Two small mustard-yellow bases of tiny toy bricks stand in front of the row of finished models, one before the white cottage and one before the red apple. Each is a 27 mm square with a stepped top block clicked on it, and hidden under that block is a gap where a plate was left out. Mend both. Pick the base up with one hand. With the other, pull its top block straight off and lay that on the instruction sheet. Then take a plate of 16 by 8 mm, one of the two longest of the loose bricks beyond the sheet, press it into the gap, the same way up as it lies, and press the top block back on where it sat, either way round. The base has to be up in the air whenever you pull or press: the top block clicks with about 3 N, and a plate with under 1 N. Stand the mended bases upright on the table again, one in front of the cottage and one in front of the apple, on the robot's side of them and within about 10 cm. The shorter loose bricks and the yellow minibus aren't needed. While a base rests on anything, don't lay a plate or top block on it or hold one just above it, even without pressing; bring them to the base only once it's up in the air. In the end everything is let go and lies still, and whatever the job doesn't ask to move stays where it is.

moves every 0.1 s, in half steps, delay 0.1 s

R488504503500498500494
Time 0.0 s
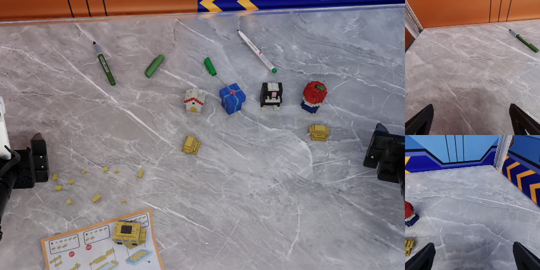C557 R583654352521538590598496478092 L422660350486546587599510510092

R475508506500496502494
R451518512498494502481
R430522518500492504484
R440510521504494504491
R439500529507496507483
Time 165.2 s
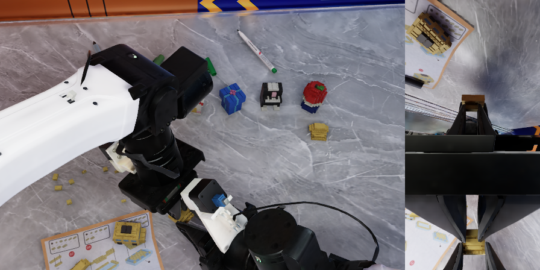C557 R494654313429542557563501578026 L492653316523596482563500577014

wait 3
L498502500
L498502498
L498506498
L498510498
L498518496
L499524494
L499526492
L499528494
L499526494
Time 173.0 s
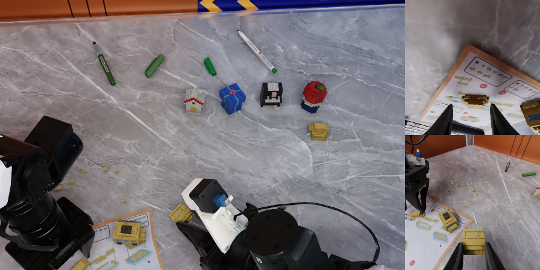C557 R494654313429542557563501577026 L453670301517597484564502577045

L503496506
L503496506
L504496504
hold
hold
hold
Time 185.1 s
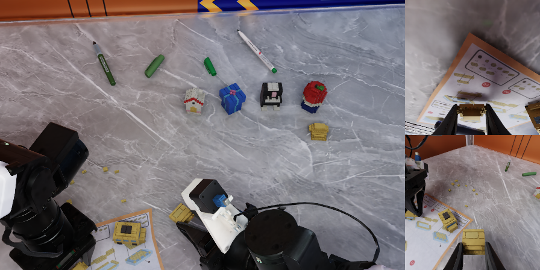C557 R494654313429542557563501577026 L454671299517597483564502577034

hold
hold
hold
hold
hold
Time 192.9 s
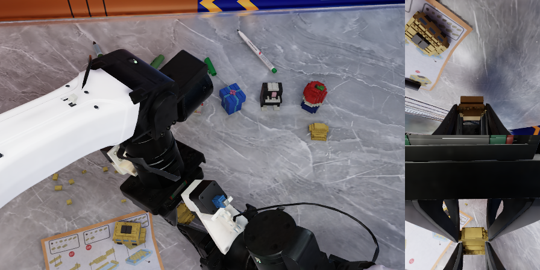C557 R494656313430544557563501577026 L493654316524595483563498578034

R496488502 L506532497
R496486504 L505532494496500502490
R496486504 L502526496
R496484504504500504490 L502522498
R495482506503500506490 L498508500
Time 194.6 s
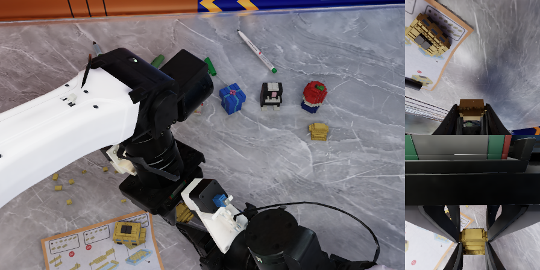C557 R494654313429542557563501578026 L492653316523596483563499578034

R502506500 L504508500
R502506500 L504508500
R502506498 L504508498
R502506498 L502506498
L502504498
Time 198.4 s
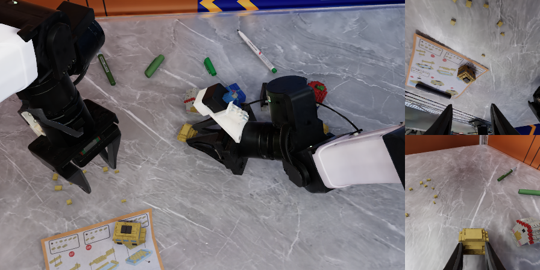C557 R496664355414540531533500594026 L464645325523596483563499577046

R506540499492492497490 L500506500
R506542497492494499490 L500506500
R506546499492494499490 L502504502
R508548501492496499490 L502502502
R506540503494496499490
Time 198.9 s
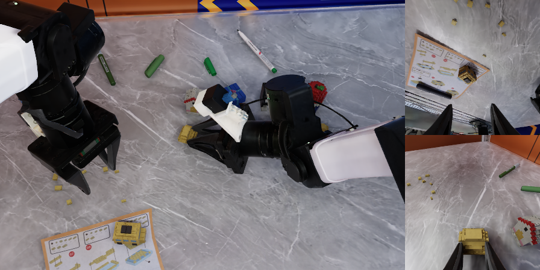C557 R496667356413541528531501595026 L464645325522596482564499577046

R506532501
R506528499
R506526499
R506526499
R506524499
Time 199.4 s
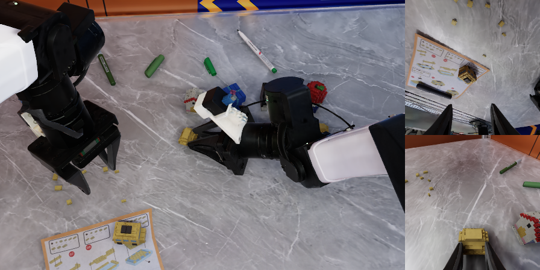C557 R496669357413541527531501595026 L464645325522596482564499577046

R506522499
R506522499
R506522499
R504520498
R502512498
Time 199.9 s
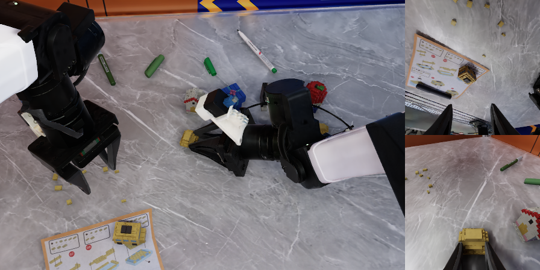C557 R497672357413542526530502595026 L464645325522596483564499577046

hold
hold
hold
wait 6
R500500500500500500516
R500500500500500500516
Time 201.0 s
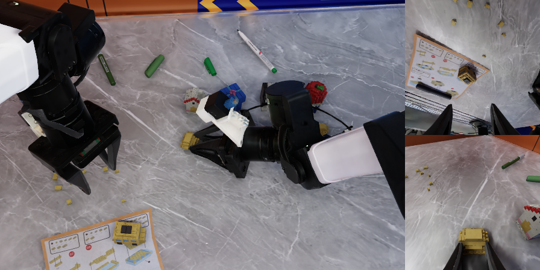C557 R497672356413541525529503596026 L464645325522596482564500577046

R502498498500500500520
R506496499500500500506
R517480491
R529462484
R536442455
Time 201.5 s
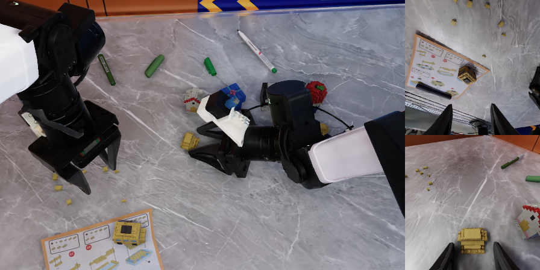C557 R497672357413541526529503596046 L464645325522596482564500577046

R536420429
R521420416
R509438422
R502466432
R499484438
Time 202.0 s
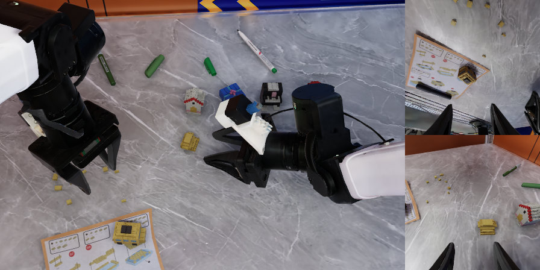C557 R503662346413541527530502595046 L464645325522596482564500577046

R498484450
R499476466
R498474474
R500476476
R500480474
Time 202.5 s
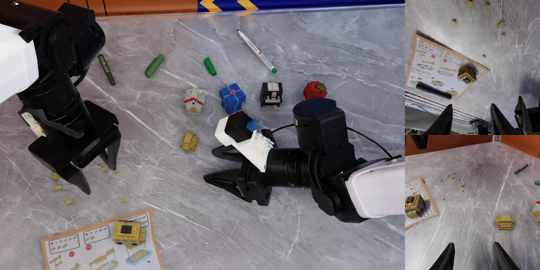C557 R503661338412542524528503596046 L464645325522596482564500577046

R500480476
R500480476
R500480480
R501482484
R501484490
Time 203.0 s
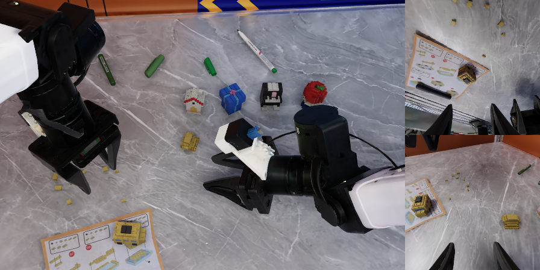C557 R503660335412542524527503596046 L464645325522596482564499577046

R503486492
R503486492
R503486490
R501488494
R498492496
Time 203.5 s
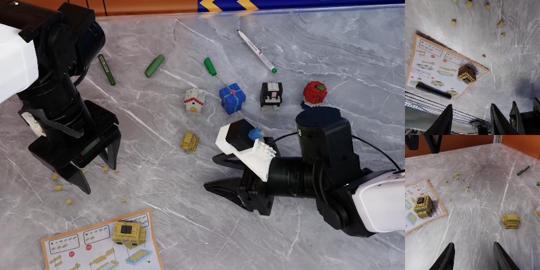C557 R503659334412541525529503596046 L464645325522596482564499577046

hold
hold
hold
hold
hold
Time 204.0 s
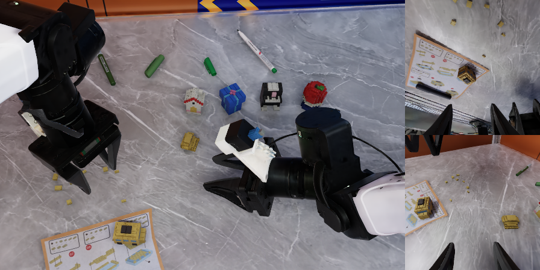C557 R503658334413542526530503595046 L464645325522596482564499577046

hold
hold
hold
hold
hold
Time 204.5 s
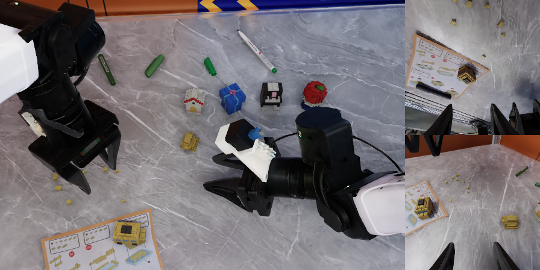C557 R503658334413541526530502595046 L464645325522596482564499577046

hold
hold
hold
hold
hold
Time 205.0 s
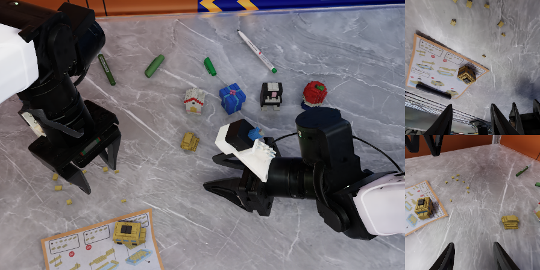C557 R503658334413541526530502595046 L464645325522596482564499577046

done
